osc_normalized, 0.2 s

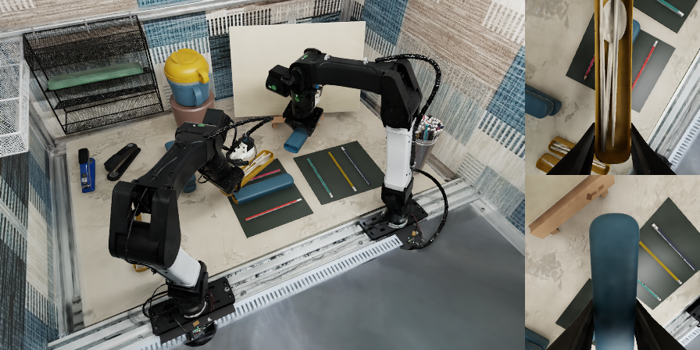R 320 -170 140, 15 -21 -97, -79 -61 1, 45. L 206 115 142, 16 -32 -93, -90 -43 -1, 41. Camera -382 294 851, 61 -28 -74, -42 -91 0

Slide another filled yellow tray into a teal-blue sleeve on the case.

[-0.040, -0.080, -0.024, -0.001, 0.003, -0.235, 1.00, 0.023, -0.072, 0.001, 0.000, -0.003, -0.075, 1.00]
